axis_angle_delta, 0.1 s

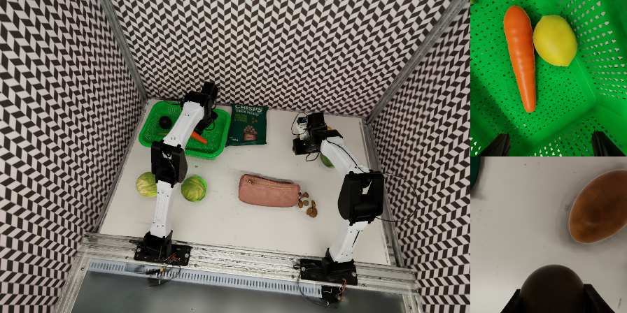R 464 -193 94, 40 14 -90, 29 -96 -2, 42. L 514 227 125, 31 13 -94, 81 -55 19, 68. Camera -129 42 978, 51 3 -86, 10 -99 2

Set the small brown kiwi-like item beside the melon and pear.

right position: -1.7 -3.1 -3.3; rotation: -0.67 0.72 -0.20 11.9; gripper: 0.0
left position: -0.7 2.3 -2.3; rotation: 0.78 0.46 0.42 11.0; gripper: 6.7
